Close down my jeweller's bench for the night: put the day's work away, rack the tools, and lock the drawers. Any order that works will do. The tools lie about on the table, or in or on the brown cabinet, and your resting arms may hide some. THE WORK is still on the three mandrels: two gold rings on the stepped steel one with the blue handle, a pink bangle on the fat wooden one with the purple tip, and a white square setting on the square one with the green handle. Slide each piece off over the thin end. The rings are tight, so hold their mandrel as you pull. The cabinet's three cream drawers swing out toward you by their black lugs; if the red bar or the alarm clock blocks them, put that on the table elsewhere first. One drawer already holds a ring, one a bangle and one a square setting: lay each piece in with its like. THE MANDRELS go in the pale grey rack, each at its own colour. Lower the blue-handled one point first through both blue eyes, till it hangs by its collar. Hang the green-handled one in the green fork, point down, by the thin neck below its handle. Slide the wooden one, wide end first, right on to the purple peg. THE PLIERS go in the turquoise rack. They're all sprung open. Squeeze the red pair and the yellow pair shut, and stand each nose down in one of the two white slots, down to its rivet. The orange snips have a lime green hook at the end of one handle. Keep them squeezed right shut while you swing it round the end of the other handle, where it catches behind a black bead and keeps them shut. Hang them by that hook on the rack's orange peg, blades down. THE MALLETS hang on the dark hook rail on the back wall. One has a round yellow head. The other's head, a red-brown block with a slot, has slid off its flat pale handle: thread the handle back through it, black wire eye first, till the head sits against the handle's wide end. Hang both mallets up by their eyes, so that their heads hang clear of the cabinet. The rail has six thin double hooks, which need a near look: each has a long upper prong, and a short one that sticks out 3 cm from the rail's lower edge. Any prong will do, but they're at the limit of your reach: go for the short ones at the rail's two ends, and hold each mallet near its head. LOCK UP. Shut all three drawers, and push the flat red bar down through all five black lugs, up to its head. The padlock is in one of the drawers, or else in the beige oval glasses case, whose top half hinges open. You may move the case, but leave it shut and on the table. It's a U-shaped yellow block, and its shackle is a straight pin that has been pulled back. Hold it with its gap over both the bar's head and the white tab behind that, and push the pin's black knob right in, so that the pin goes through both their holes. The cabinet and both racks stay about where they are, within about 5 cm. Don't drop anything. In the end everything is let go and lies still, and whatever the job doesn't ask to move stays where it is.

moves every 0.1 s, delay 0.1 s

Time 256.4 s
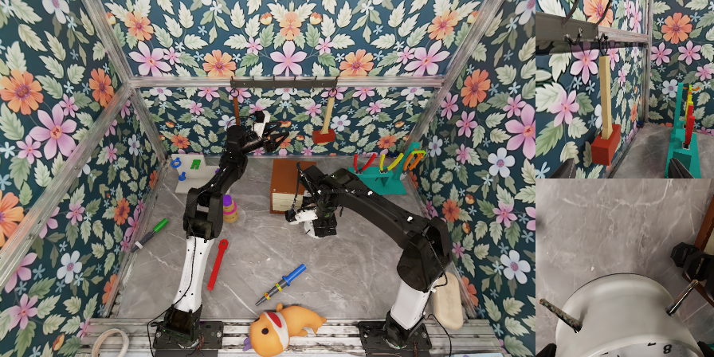C550 R543692357500599510489490599086 L516653434591485539539501408060

R546476491500513502490
R547478493500514502490
R545481494500513502490
R544488497499513501490
